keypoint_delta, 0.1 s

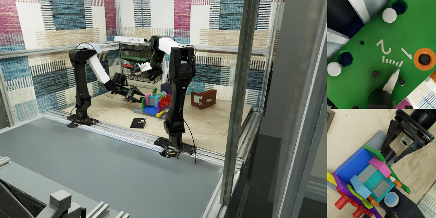R -73 316 1249, -30 84 45, -35 -53 77, 20. L -138 478 1365, 93 30 -21, 36 -70 62, 40. Camera 576, 0 37 93, 100 0 0

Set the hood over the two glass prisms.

R500500500502502496498497503 L500500500501497503498504497
